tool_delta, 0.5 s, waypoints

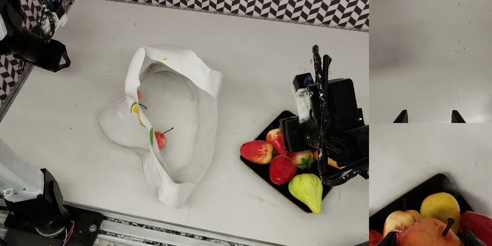R 245 600 371, -4 78 62, 98 -10 18, 61. L -315 570 548, 18 87 45, 93 0 -38, 39. Camera 690, -1 84 54, 100 1 0

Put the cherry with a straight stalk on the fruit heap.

R501497501500501498507 L500500500500500500501
